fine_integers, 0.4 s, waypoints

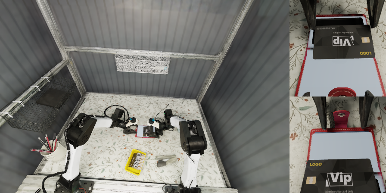R 365 -114 34, 0 79 -61, 100 -1 -2, 84. L 375 -2 25, 0 -87 -49, -100 1 -1, 56. Camera -78 -69 843, 70 1 -71, 5 -100 3
36539,-11408,3363,-16888,-16492,-8103,8437,37495,-153,2462,15713,-15888,9245,5611

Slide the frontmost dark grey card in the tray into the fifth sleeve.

36944,-11588,3199,-17089,-16648,-8129,8194,37135,193,668,15810,-15746,9154,5574
